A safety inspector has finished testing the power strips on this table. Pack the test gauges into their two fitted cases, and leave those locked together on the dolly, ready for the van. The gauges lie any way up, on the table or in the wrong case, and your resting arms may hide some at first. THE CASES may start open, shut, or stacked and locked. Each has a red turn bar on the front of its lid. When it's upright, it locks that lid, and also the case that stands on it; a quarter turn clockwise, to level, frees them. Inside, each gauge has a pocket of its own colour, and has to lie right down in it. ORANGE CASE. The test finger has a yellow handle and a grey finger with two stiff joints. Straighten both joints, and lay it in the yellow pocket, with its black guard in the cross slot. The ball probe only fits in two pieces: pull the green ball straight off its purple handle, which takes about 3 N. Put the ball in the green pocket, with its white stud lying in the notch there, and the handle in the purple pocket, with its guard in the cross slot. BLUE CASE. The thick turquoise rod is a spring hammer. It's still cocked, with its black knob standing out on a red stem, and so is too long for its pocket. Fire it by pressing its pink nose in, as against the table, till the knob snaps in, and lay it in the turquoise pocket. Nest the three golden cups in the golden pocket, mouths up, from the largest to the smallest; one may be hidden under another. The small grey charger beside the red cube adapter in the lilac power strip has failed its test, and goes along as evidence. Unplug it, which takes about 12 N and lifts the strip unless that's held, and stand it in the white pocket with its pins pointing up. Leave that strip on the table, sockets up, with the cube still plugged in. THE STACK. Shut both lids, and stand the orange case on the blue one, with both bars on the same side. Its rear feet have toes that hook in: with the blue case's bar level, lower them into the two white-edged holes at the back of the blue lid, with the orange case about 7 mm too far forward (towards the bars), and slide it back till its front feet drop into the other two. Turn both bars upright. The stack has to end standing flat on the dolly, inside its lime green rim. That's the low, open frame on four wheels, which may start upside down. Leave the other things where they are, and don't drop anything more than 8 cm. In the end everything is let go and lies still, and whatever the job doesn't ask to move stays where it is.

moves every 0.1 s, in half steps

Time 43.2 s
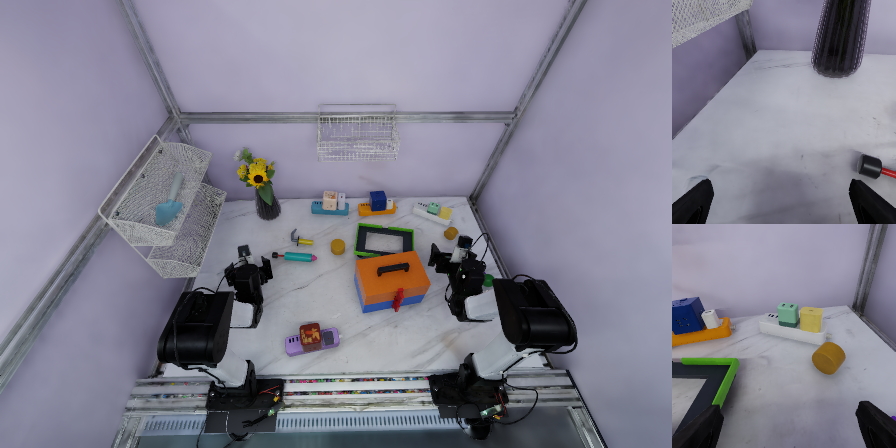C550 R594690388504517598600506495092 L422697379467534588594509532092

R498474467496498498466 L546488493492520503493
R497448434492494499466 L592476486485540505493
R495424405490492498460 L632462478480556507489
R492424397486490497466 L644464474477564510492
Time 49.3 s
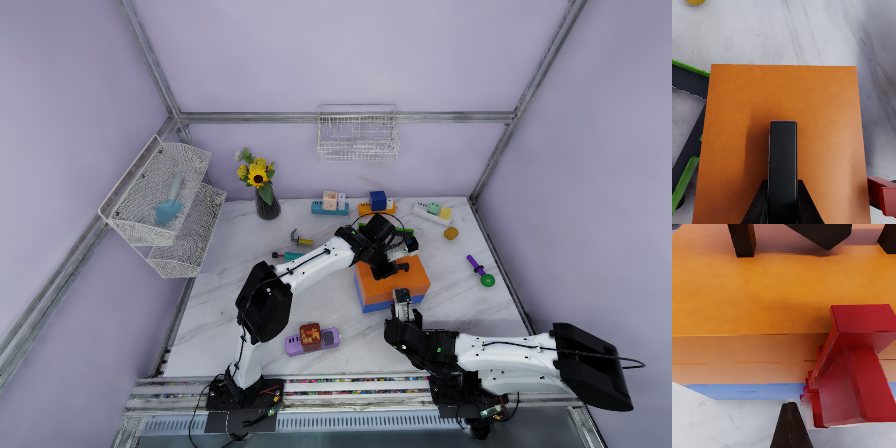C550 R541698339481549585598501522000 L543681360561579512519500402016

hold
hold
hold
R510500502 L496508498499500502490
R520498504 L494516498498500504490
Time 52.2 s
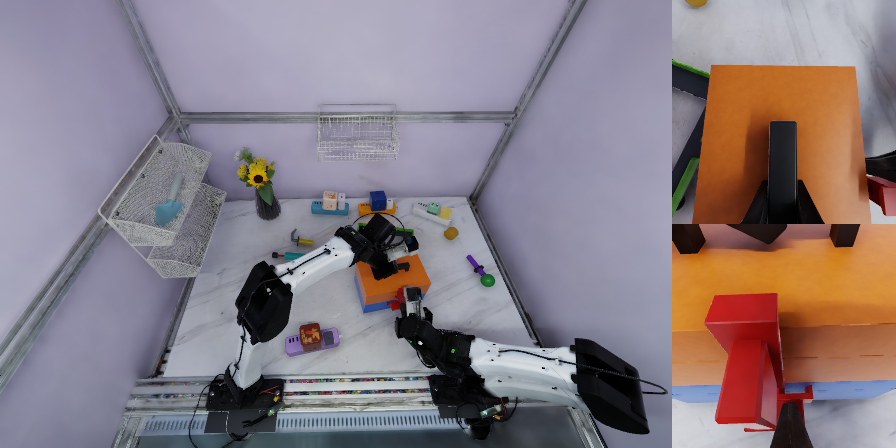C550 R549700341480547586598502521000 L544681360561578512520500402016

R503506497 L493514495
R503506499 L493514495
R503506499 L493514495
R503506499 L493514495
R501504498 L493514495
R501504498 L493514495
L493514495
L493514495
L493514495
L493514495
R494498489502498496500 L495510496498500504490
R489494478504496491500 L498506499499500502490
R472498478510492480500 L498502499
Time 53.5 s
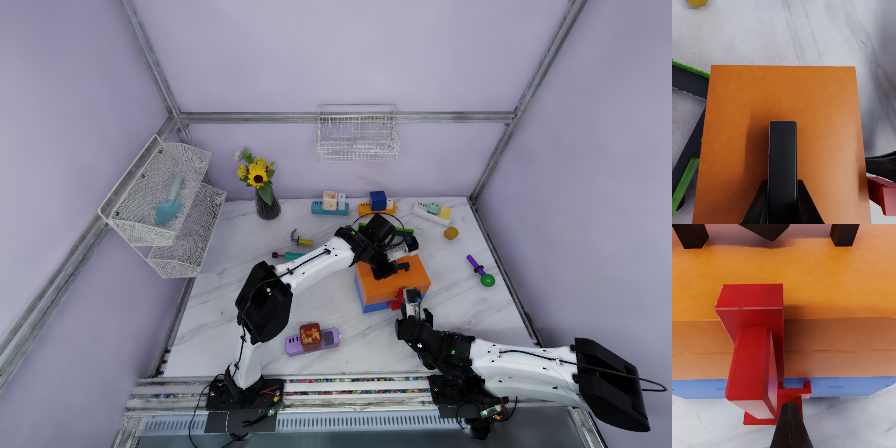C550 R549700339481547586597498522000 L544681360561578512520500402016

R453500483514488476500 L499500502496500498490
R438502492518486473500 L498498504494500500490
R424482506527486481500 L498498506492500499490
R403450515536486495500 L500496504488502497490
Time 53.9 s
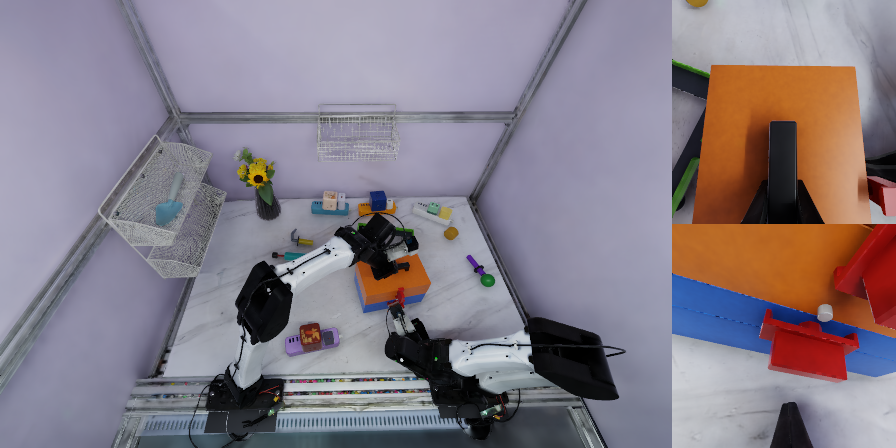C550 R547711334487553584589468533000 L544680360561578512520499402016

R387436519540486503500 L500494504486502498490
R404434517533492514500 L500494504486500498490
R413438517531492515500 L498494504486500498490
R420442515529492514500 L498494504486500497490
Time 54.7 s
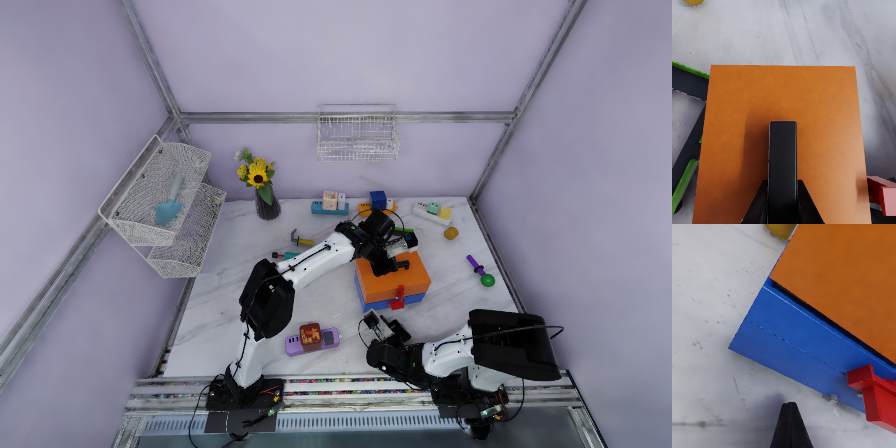C550 R534711336483543589576448539000 L544680361562578508519495402016

R439444516519498523500 L500496500490500498490
R446446521515500526500 L500496500490500498490
R449446525515502528500 L499496497492500499490
R450448527513504527500 L499498497494500500490
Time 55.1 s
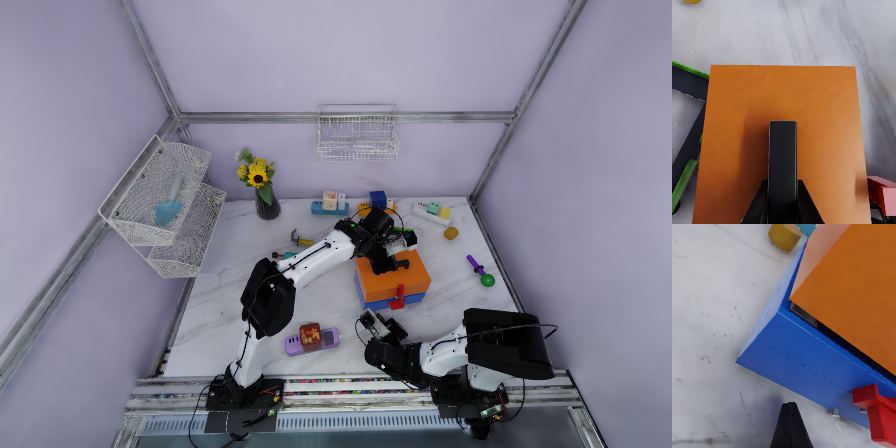C550 R532710337482541590574446539000 L543679362562578506519492402016

R453452524511504526500 L500498496
R451452519510502528500 L500500496
R453454513510500528500 L500500496
R454456512509500530500 L500500496
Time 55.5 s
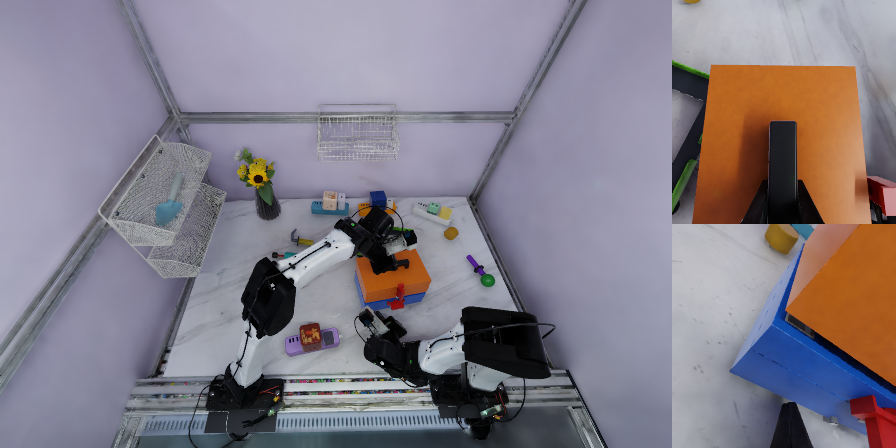C550 R532709339483540590574445538000 L543679362562578505519492402016

R455456510509500530500 L500500496
R457458511508502527500 L502500496
R462462508507502525500
R471470508507502520500
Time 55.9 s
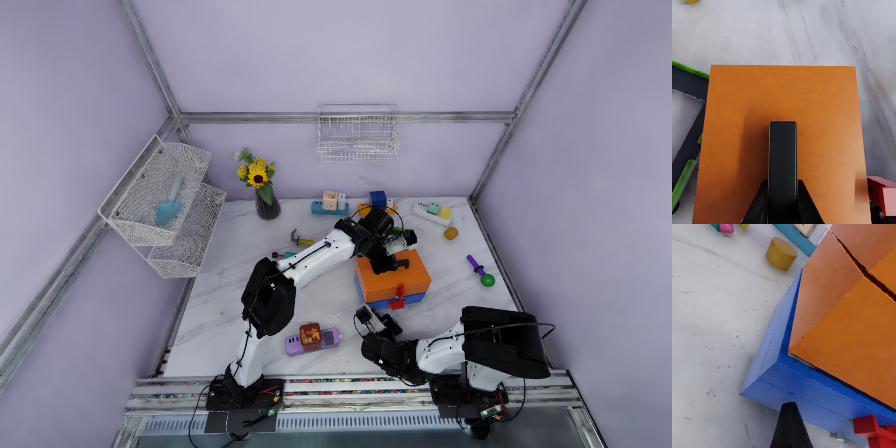C550 R527706340480536591578450537000 L543679362562578505519491402016

R486482503505502513500
R495490502503502508500
R499492502
R502494501
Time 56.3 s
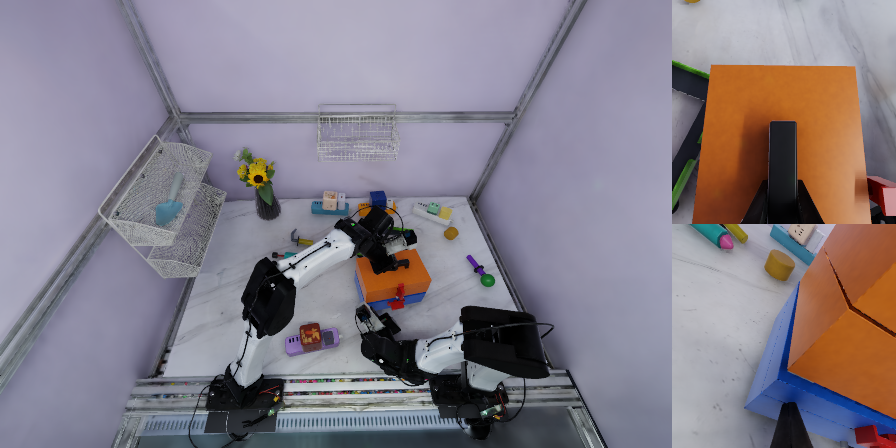C550 R526704340479534592580453536000 L543679362562578505519491402016

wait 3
R502498501 L500500494
R501498503 L502500490
L501500487
L500500485
R499498502 L501502481
L501502477
L501502477
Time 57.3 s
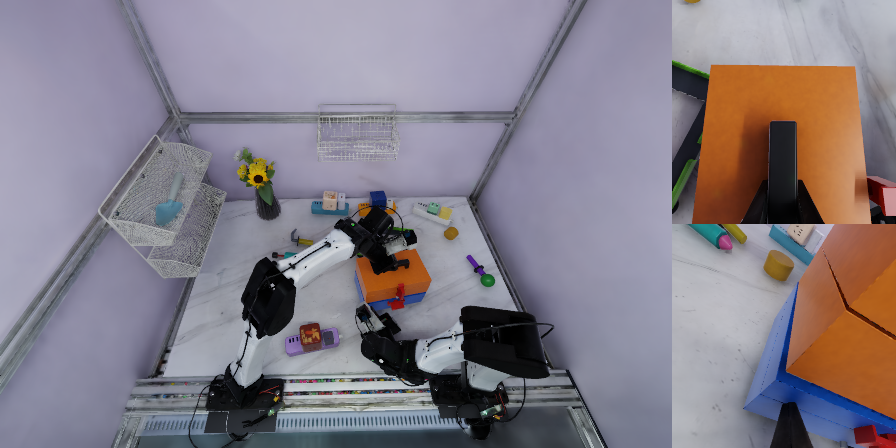C550 R526704340479534592581453536000 L543679362563578505519491402016

L501502477
L500500478
L500500478
L500500478
L500500478
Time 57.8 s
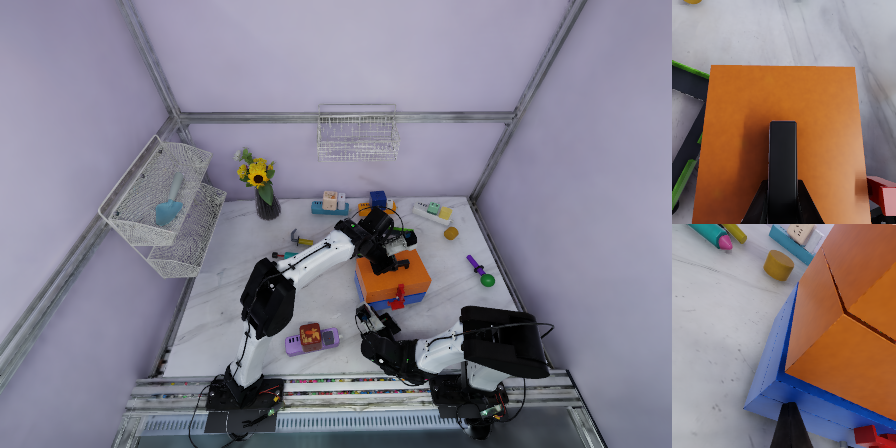C550 R526704340479534592581453536000 L544679361563578506519492402016

L502500479
L502498484
L502498486
L500498485
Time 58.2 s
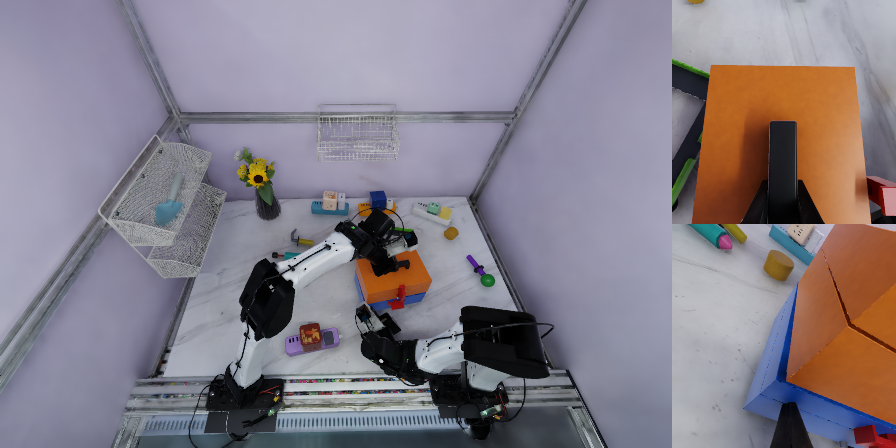C550 R526704340479534592581453536000 L544680361562578508521493403016

L499498487
L498498488
L499498493
L498498495
L498498495
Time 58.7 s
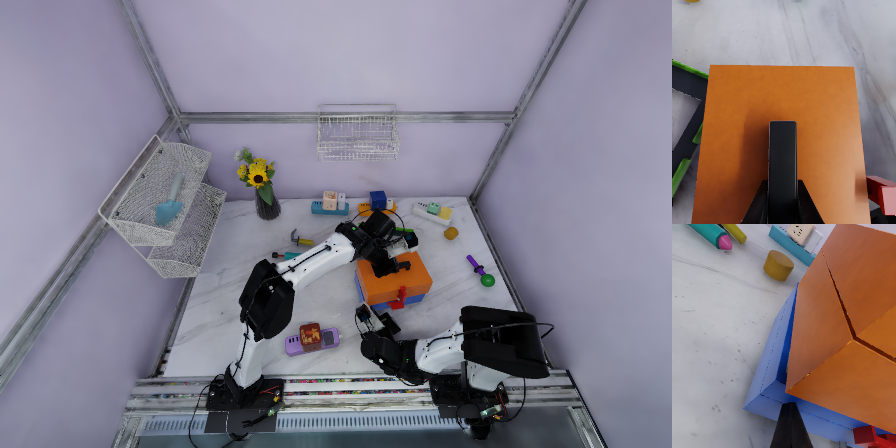C550 R526704340479534592580453536000 L544679360562578507521492403016

L498498495
hold
hold
hold
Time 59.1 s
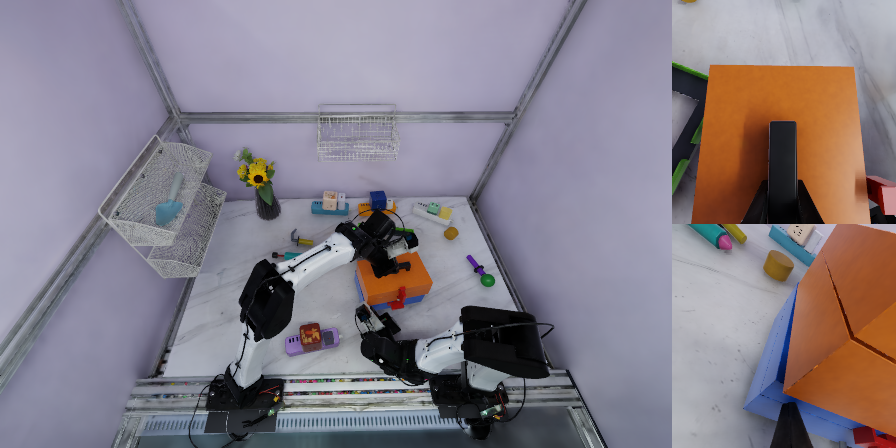C550 R526704340479534592580453536000 L544680359563578506520492402016

hold
hold
hold
R502498486487500499500 L499494502
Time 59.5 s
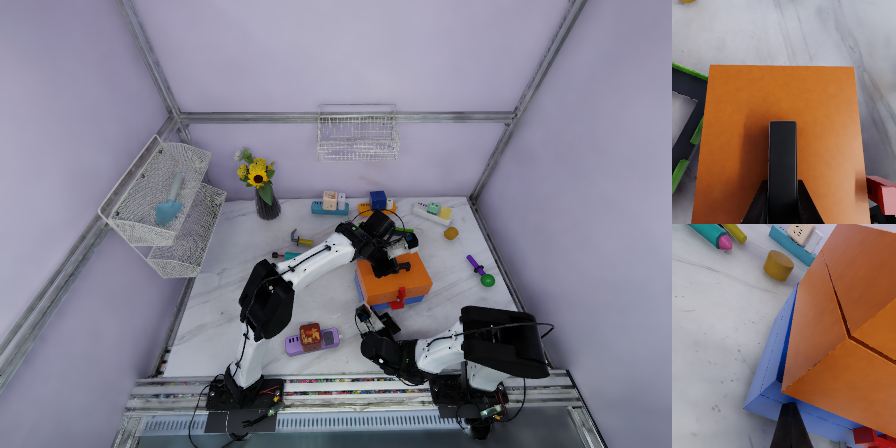C550 R526704340479534592580453536000 L544680359563578506519492402016

R505496472476498497500 L499490502
R509496456466498493500 L498484504
R516510450461498489500 L498480506
R522526457466498484500 L501482509
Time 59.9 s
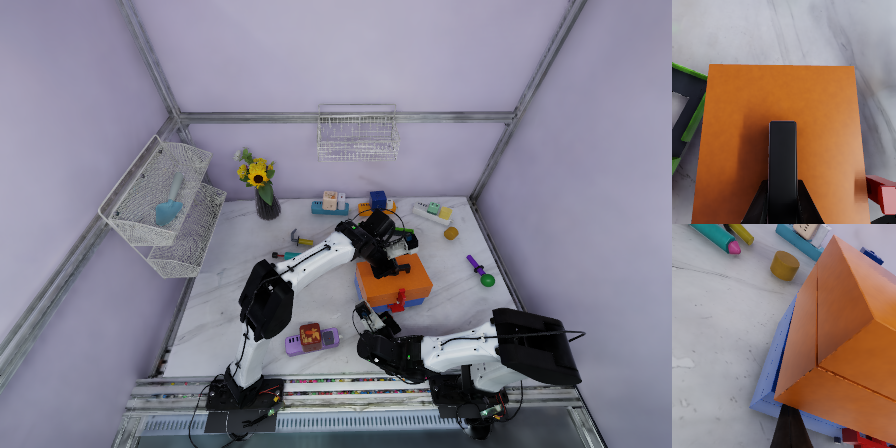C550 R525699337478543587582459541000 L543679357562578502518488402016

R525532469474500483500 L503474519505496498490
R526536478483500484500 L503468525510496497490
R523534481486498486500 L505466530512494496490
R515528484489496489500 L508462538515494495490
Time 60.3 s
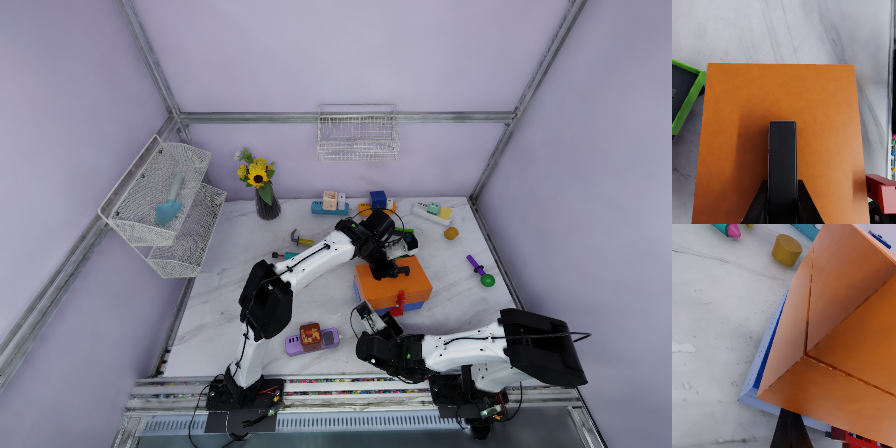C550 R526700335480548585581460542000 L542678355561580498518483403016

R512526486489496489500 L511458543517494494490
R513524488491496490500 L512454546520494493490
R511520489493498491500 L514454551523494492490
R507514492496498494500 L518456557526494489490
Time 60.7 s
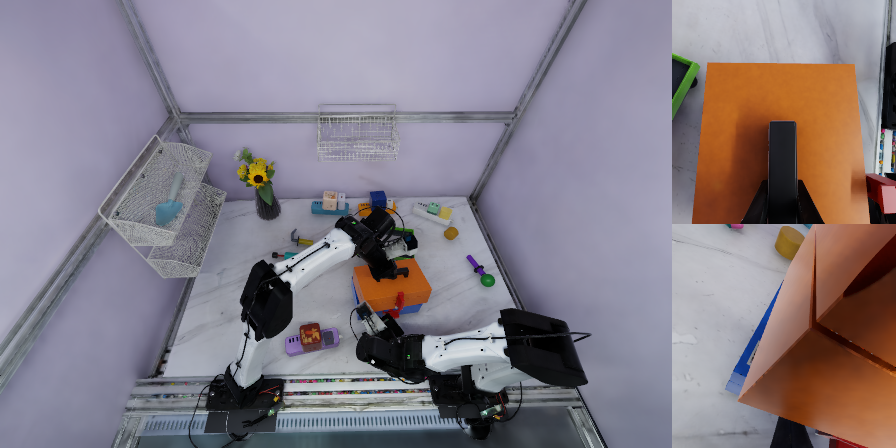C550 R527701334480550584580459543000 L541677353559581495519480404016

R509514493496498494500 L518456557526494489490
R508512497498500495500 L518458557529494488490
R507508499 L518458557529494488490
R506506500 L520458558529494488490
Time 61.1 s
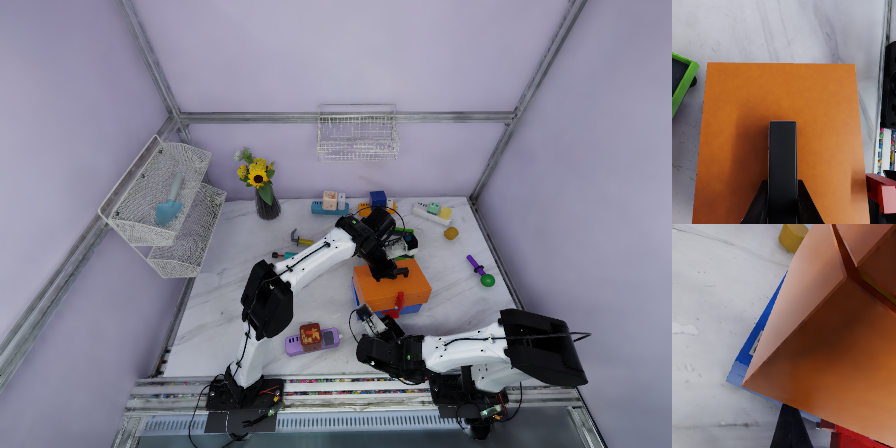C550 R527702333481552583579459545000 L541677353558581494519480404016

R506504502 L520458558529494488490
R504504502 L520460558527494487490
L519466553527494487490
L519476544523496490490
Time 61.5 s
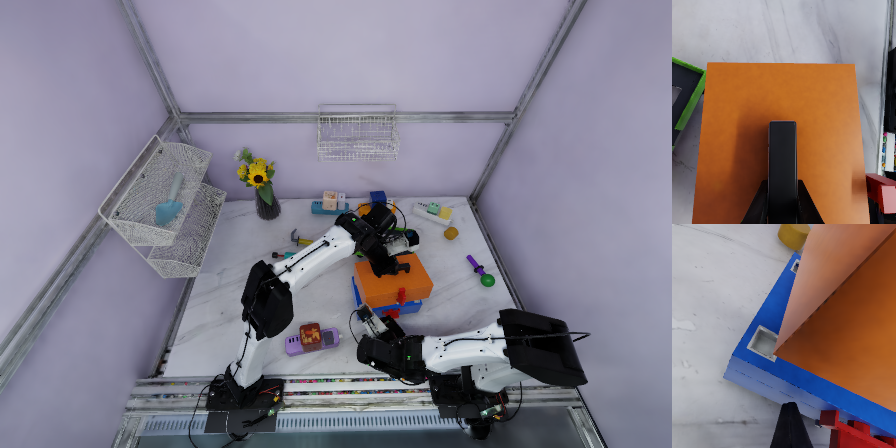C550 R528703333481553583579458545000 L542674355559581498519484403016

L516484539519498490490
L515484532515498491490
R499496502 L514486525512500492490
R499496502 L510488517509500493490
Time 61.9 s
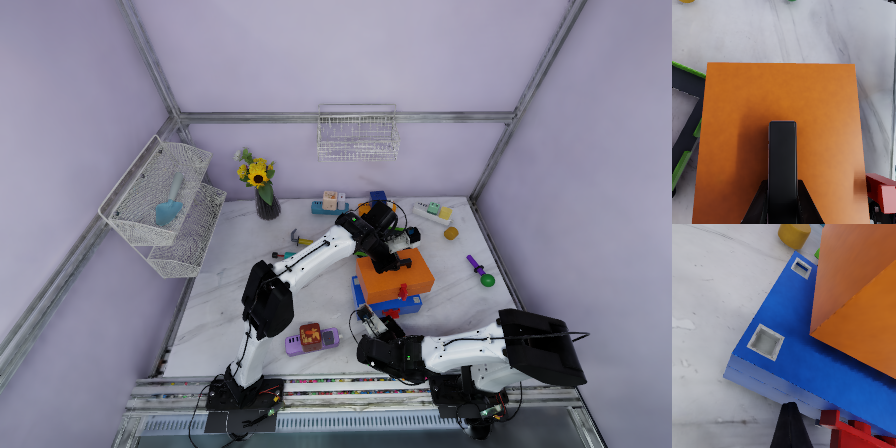C550 R528703333481553583579458545000 L543673358561579503520489403016

R497496501 L506492511504500495490
R497496501 L502496505
hold
hold
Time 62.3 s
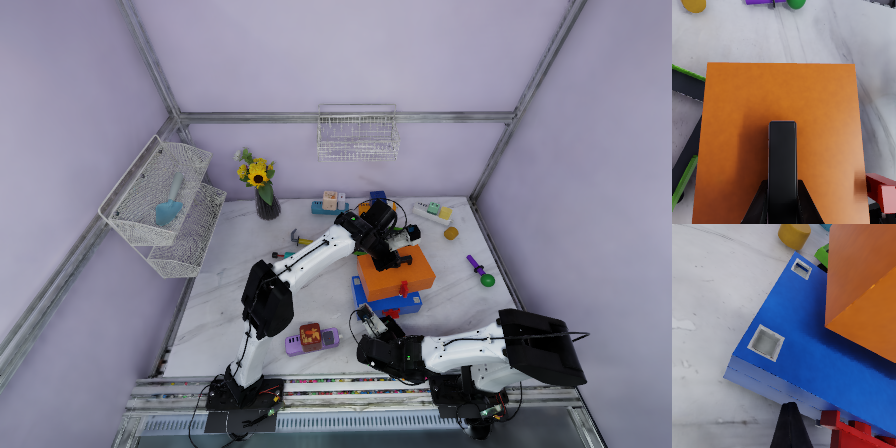C550 R528703333481553583579458545000 L544672360562578505520490403016

hold
hold
hold
hold
hold
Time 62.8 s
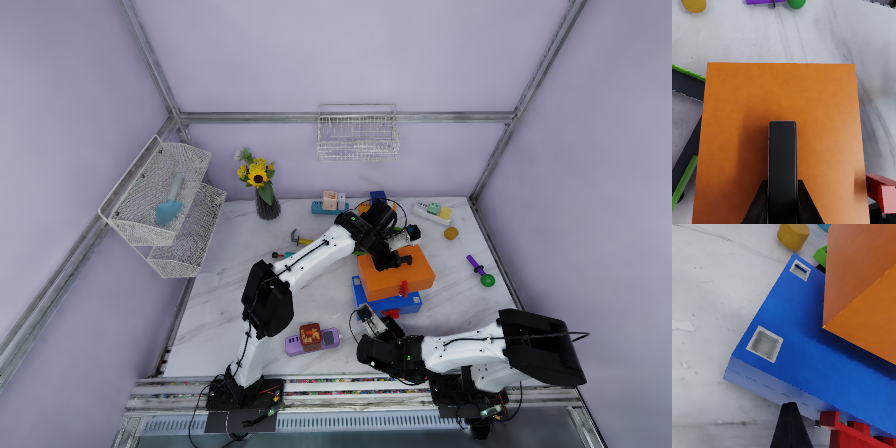C550 R528703333481552583579458544000 L544672360562578505520490403016

R502480484 L460502497500502500490
R505462465 L422502496502504501490
R499446454499500502514 L379502494
R491434453498504506506 L357484489506504502490
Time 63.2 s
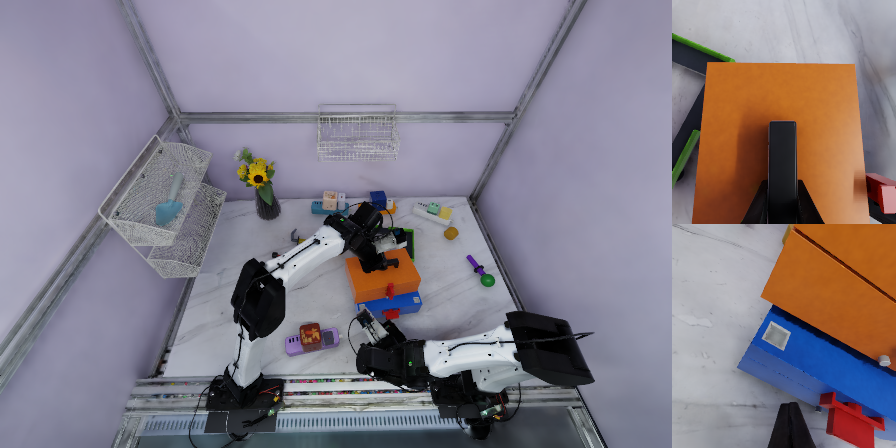C550 R526699328479552583579459546005 L532677361559581504521489403016

R522454466494522521532 L359464486510508497490
R557478476488536536526 L366462478510512496490
R590496485485546548540 L368476470506514496490
R599500486484552556524 L364494462500514500490
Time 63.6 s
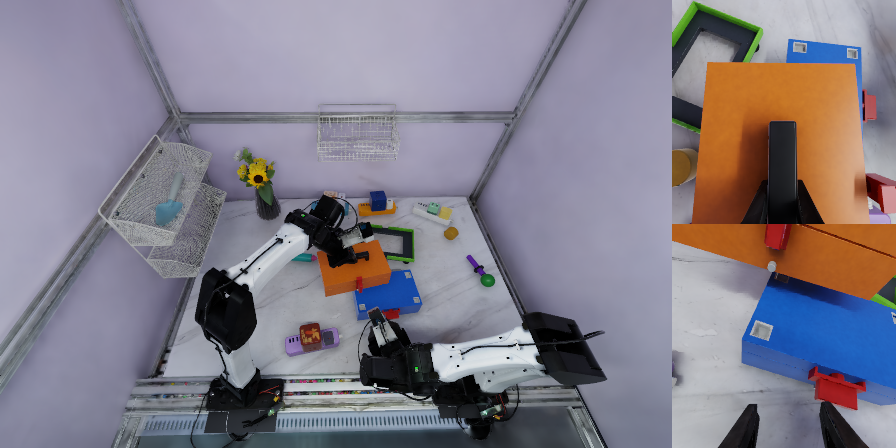C550 R531695324481553583591478535050 L510672364561579509521495402016

R585508493487546549514 L363502459497514501490
R571512501488540540500 L365502456497516503490
R549518513493526523500 L372504454497516501490
R532522522495516513500 L378508450496518500490
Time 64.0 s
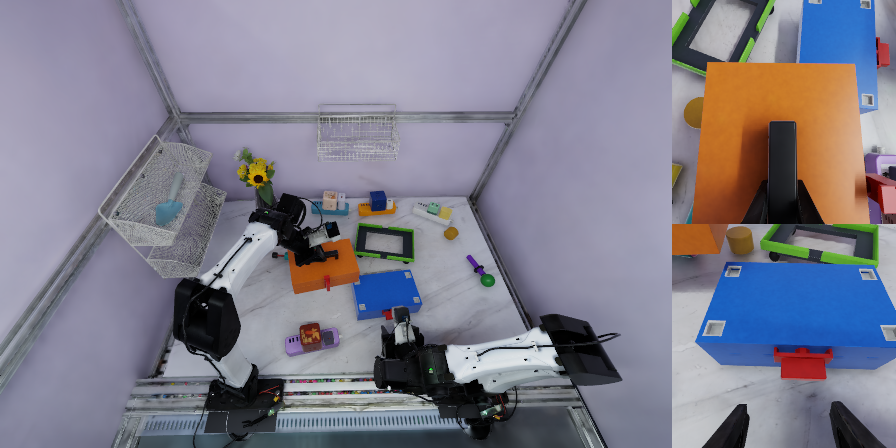C550 R540697324485553583598499518057 L487672365559580511521498402016

R518516518497508503500 L408538445494518500490
R507510509 L435564443492518499490
L470588442492518499490
R501504498 L491594453493516497490
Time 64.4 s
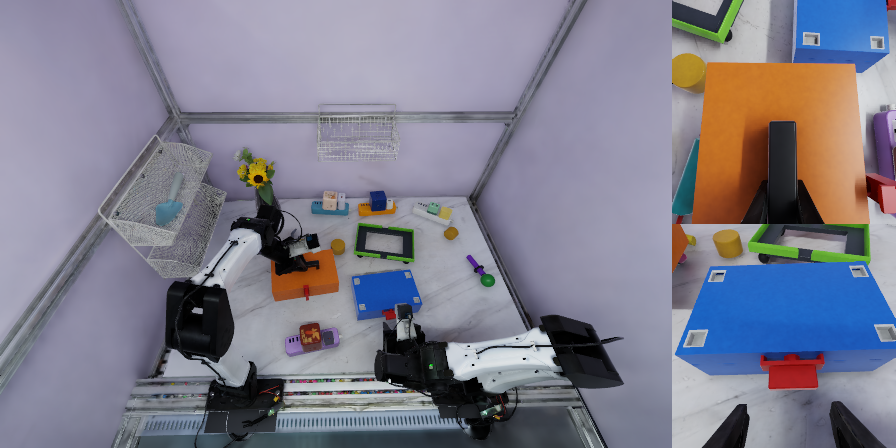C550 R541698326486553584599502515057 L475683362557582507516497401016

R505504498 L503578467498512495490
R505506498497498497500 L505566478499508493490
R508506497 L506550481497504492490
R506506496 L506544479494502493490
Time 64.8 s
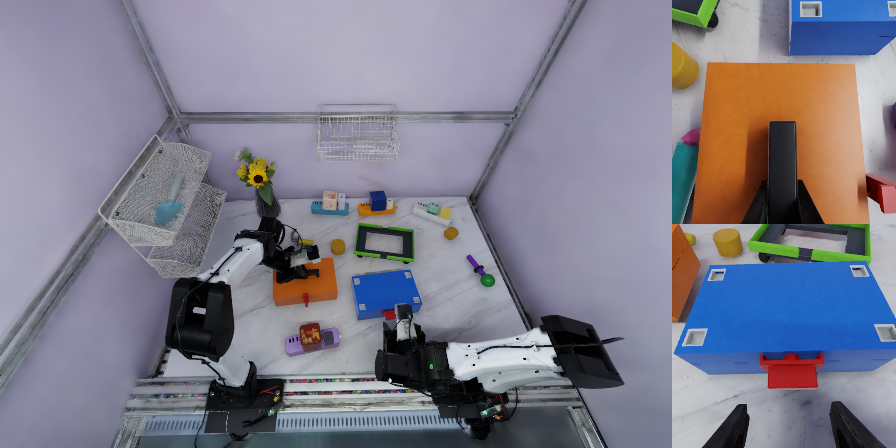C550 R541698326486553584599502515057 L475692362557581509513502401016

R503504497 L506538474490502494490
L506536470487502495490
L505528467485502494490
L504524463483502495490
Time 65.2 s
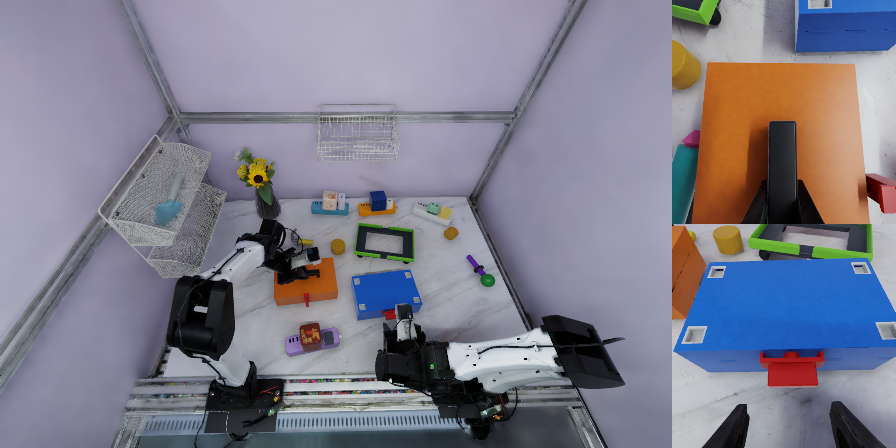C550 R541698325486554583599502516057 L475695363558581511513504401016

L504520463483502495490
L505518461483502495490
L505518461483502495490
L503518460483502495490
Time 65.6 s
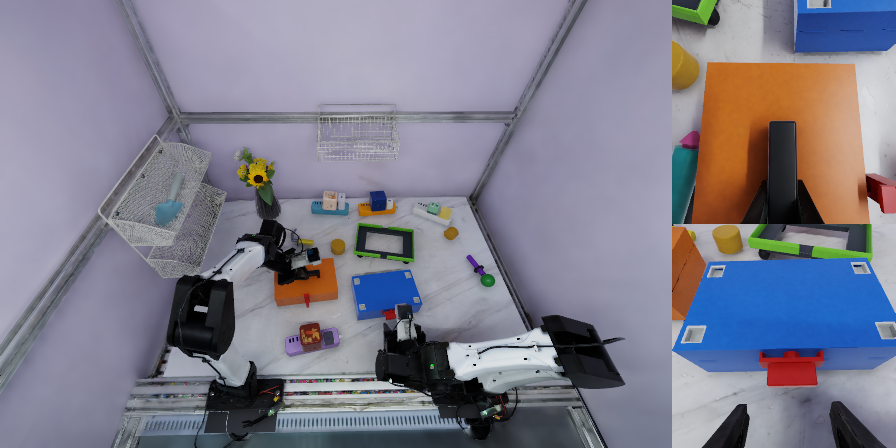C550 R542698325486554583599501516057 L475695362559580510512503401016

L504516465484502496490
L501510472488502497490
L499508480489500500490
L500506485493500501490
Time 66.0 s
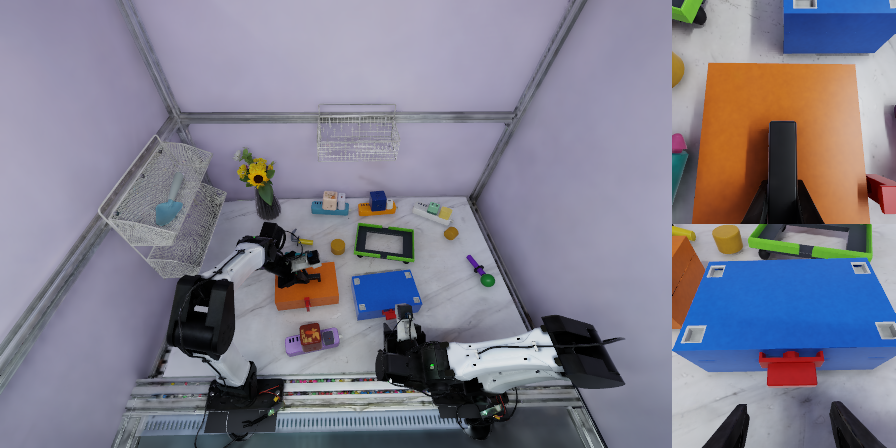C550 R542698325486554583599501516057 L476696360560580506512499401016

L498506488
L499504493
L498504495
L498502495
L498502495
L497502497
L497502497
L497502497
L497502497
L497502497
L497502497
L497502497
R501514520 L497502497497500501525
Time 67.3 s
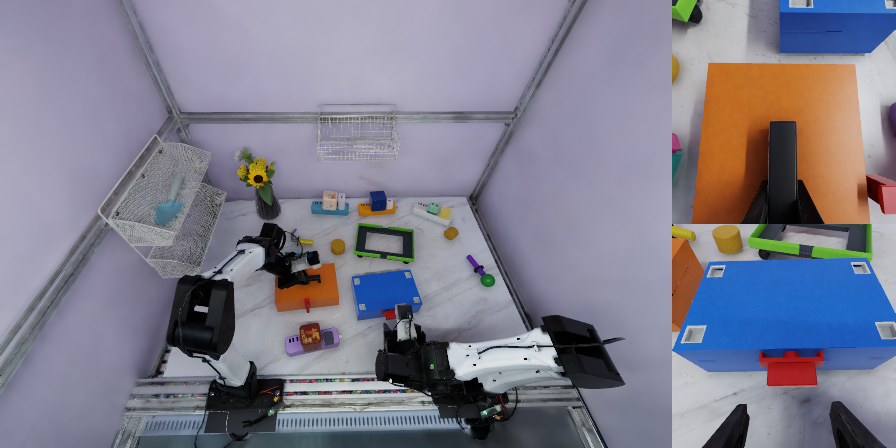C550 R542698326486554583599501516057 L476697359560580505511498401017

R501528539499500497500 L499502497497500501525
R498532542 L499502497497500501521
R482522534 L501500509
R474508517500492506500 L487480512507500499500
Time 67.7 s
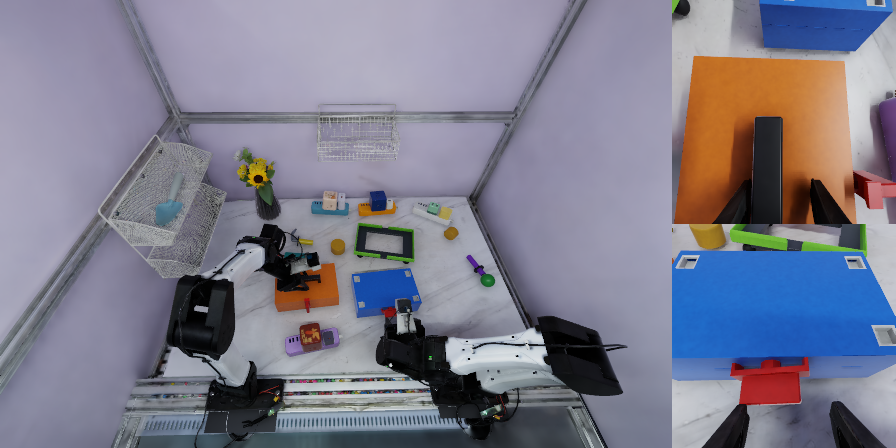C550 R544703331490555583599498513057 L475697357560580502511494401039

R479504509500494506500 L473460513507500499500
R484502502498494506476 L467438523507500499500
R488502502498496504476 L468416537510500497500
R491502501498498504487 L480416548507494499500
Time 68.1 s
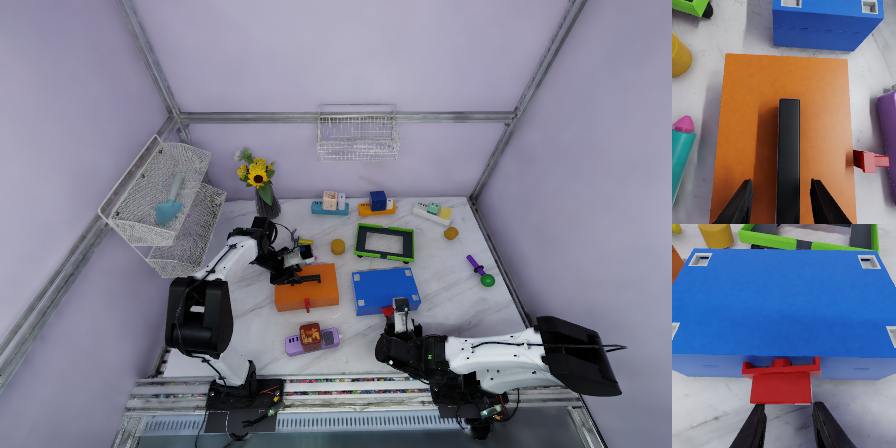C550 R542703332488555583599499515034 L470689361559580505514496401039

R495502502 L490430550499486497500
R495502502 L496450542486464498508
L495464535477444499508
L492468529472428499511
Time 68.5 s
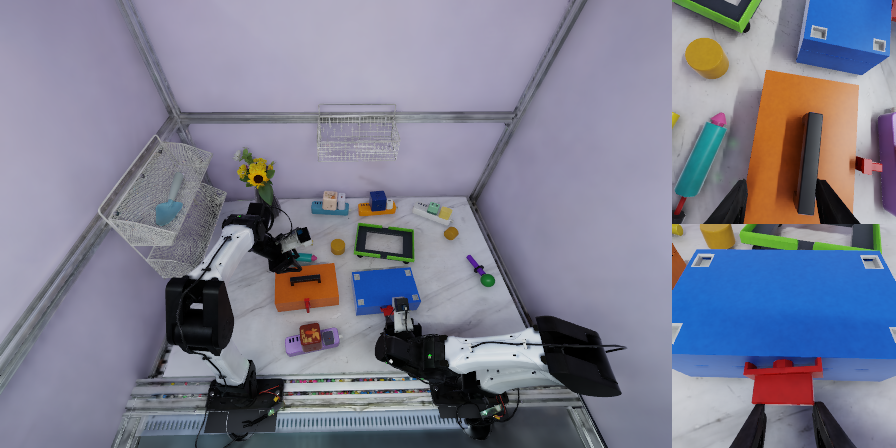C550 R542703332487555583599500515034 L469681366559580510529490405048

L492464536474420500507
L492458542478414502510
L493454549482412501506
L494462552484412502505
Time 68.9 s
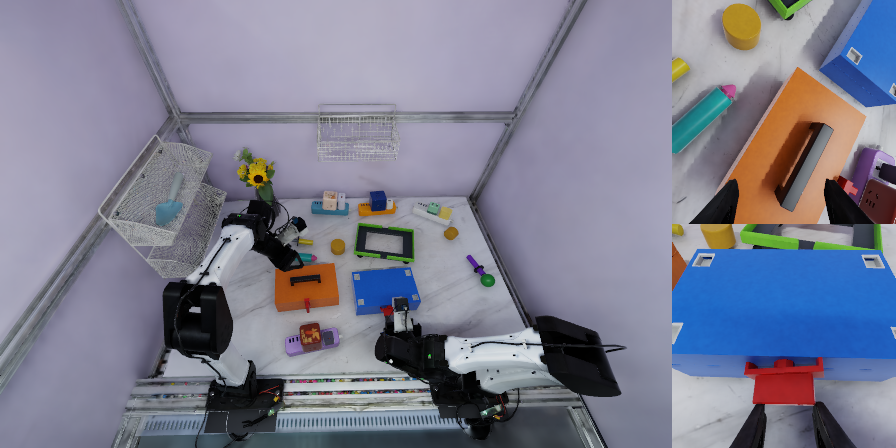C550 R542703332487555583599501515034 L468680368552584516563474427058

L491472555485412505500
L488484556485410505500
L487492557487410505500
L488500560487408505500
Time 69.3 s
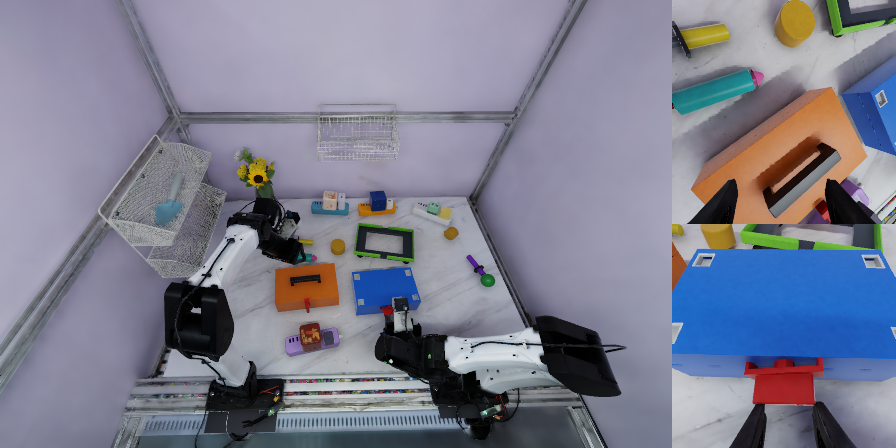C550 R542703332487555583599501515034 L467680372541588523587469462060

L488508562487408505500
L487516564485408505500
L487524564485408505500
L485524563485408505500
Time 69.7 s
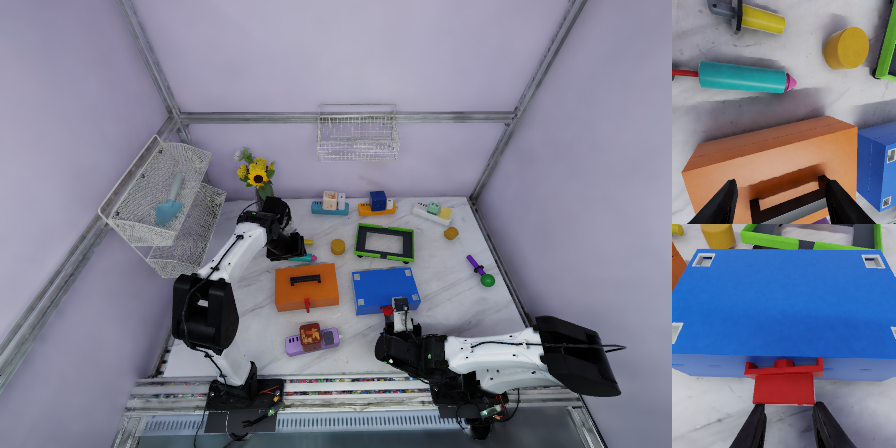C550 R542703332487555583599501515034 L466685376528593525595469505060

L486522561485408505500
L487520559487408505500
L484522554484408507500
L486526546482410508500
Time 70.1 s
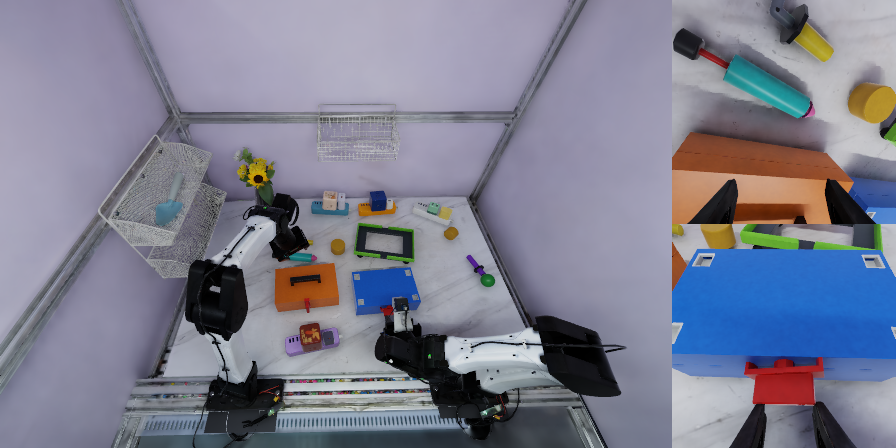C550 R542703332487555583599501515034 L465690382517596523585474547060

L486528544480410507500
L483530541479410509500
L483530536477410508500
L483532532477410510500
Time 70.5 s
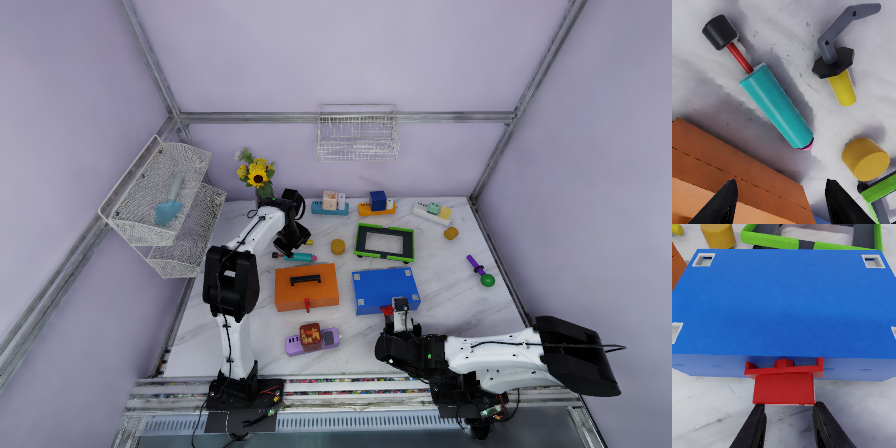C550 R542703332487555583599501515034 L464695388508598515558483580060

L484534528475410509500
L484536524474410511500
L483538521472412510500
L483528510478436511500
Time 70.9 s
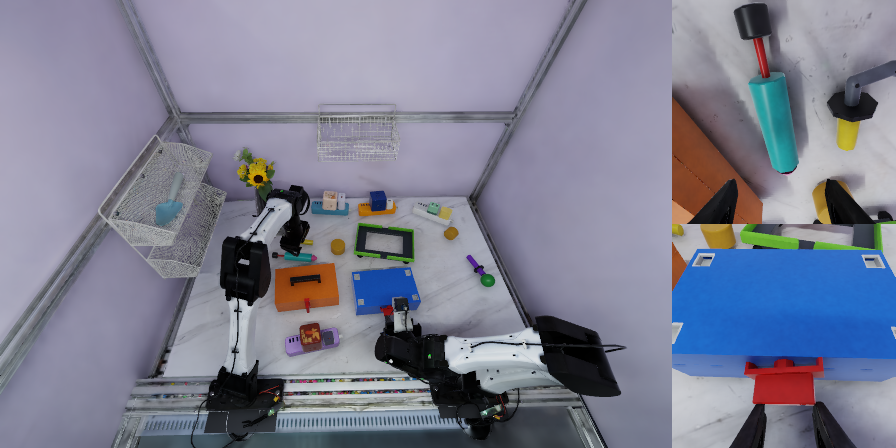C550 R542703332487555583599501515034 L464700393504600505522495597060

L483516500487460510500
L483506493492478510500
L486502498498488510500
L486502503501492509500
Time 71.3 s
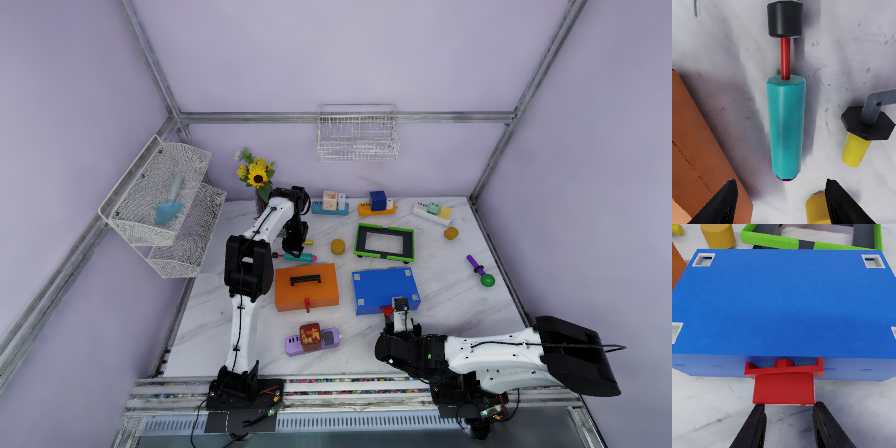C550 R542703332487555583599501515034 L464701391503600500511500599060

L487502505501494509500
L487502505501496507500
L491502505501498507500
L494506504
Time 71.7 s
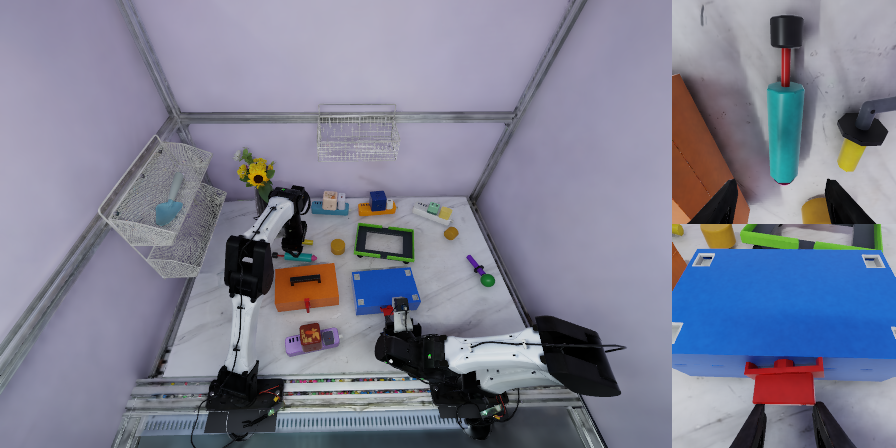C550 R542703332487555583599501515034 L462700392499600501508499600060

L497506503
L499504502
hold
hold
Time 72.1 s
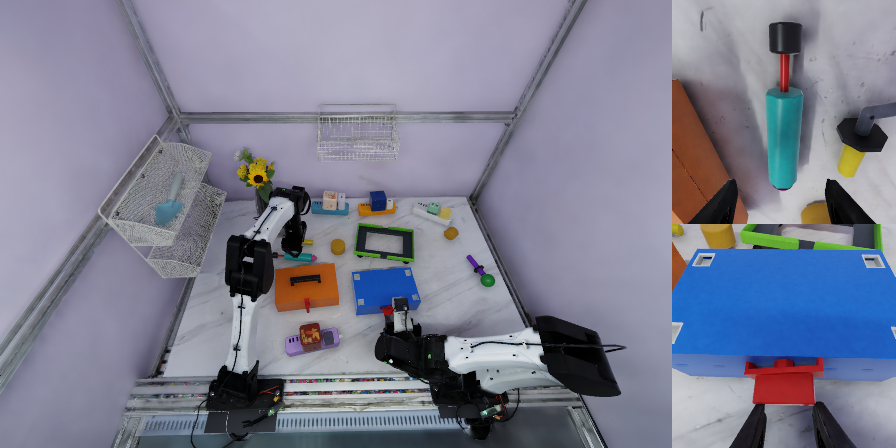C550 R542703332487555583599501515034 L462701392498600501508500600060

hold
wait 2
R501500498500500500524 L502528501
R501500498500500500524 L502550501
R502496501503500499513 L500560500
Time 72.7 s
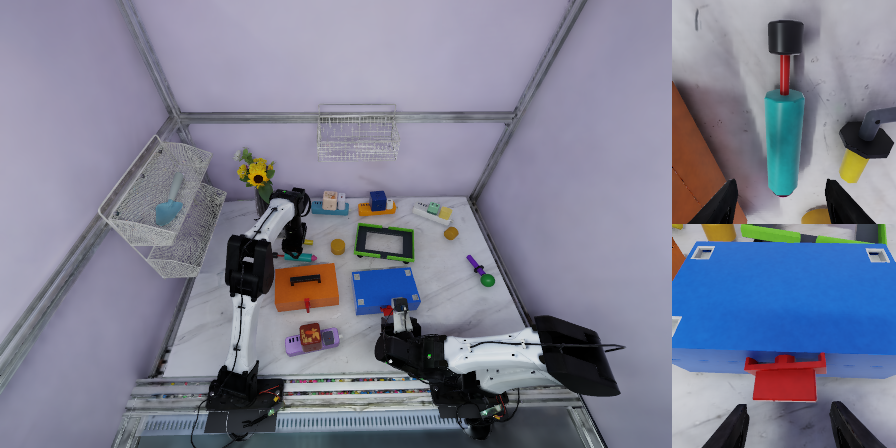C550 R541704332486556582599500516057 L462704392498600500508500600060

R501494503 L501562503
R501492503 L503552508
R501492503 L503548508
R503492503 L502542505
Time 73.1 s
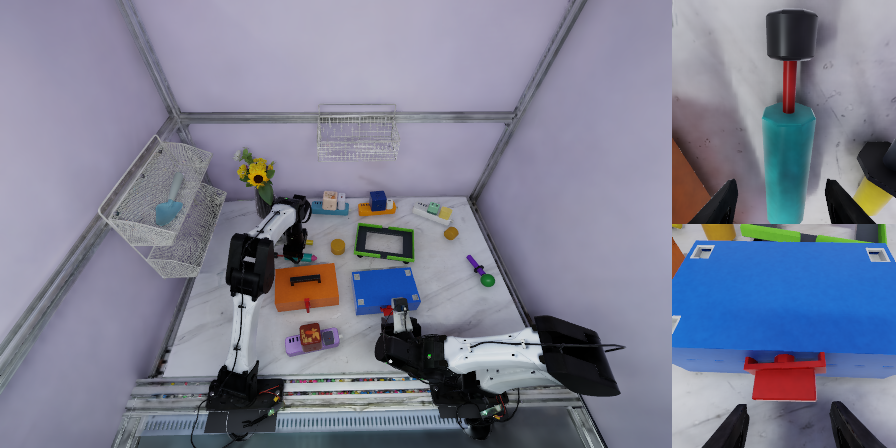C550 R542704332486556582599500516057 L462711392498600500508501600060

R503492503 L502536505
R501492509504504502500 L500526504
R499494513504506502500 L501520503
R496494516504506502500 L501516498
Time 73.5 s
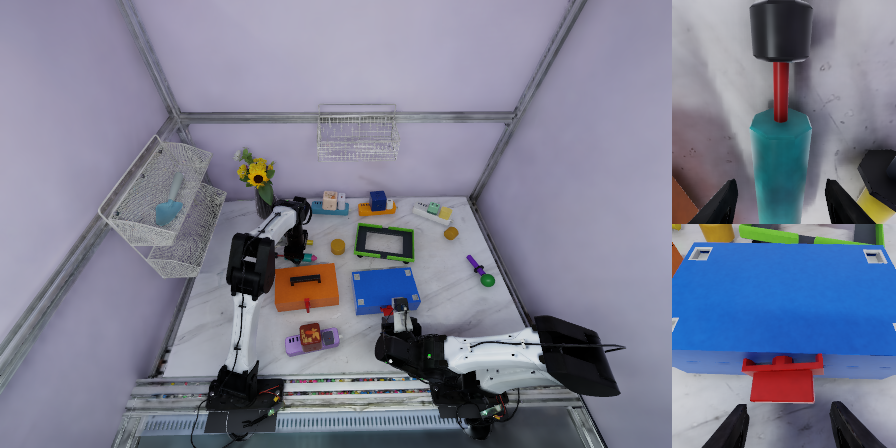C550 R542704332487556582599500516057 L462713393498600501508499600060

R492494520503508503500 L500514496
R485492522503508503500 L498514495
R482488518502506505500 L500512496
R481484514502504505500 L500510496
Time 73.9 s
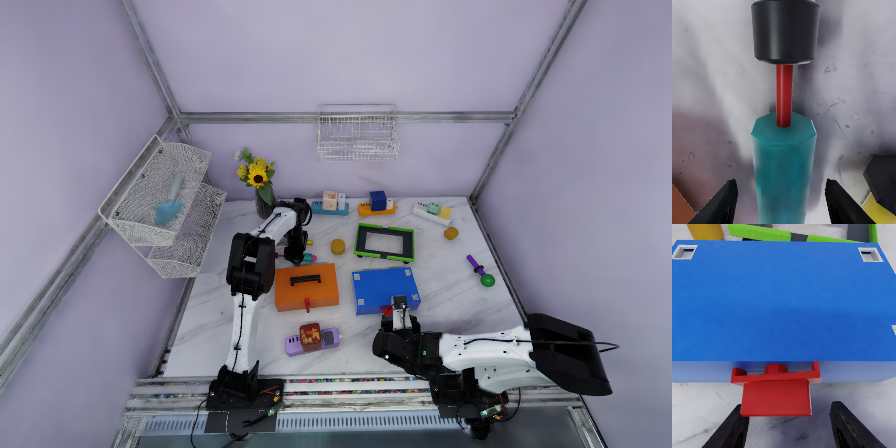C550 R543705334491556582599498512057 L462714392498600501508500600060

R483484510503502508500 L501506498
R484486507504500506500
R486486507504500506500
R486486507502500505500
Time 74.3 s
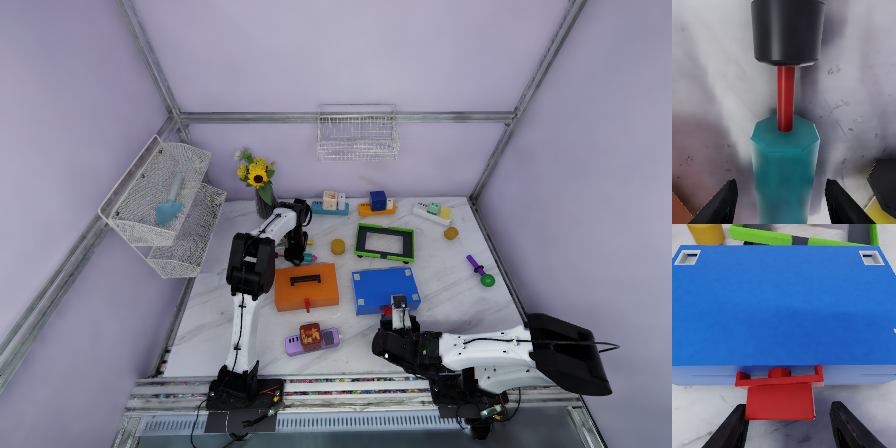C550 R542705334491556582599499512057 L462715392498600501508499600060

R489488506
R490490504
R495496502
hold
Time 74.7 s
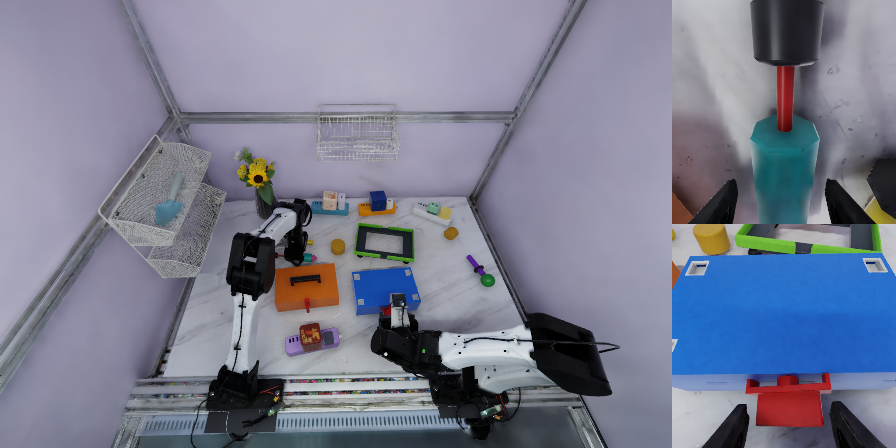C550 R540703335490555583599501512057 L462715392498600501508499600060

hold
hold
hold
R500500500500500500476 L500498500500500500460
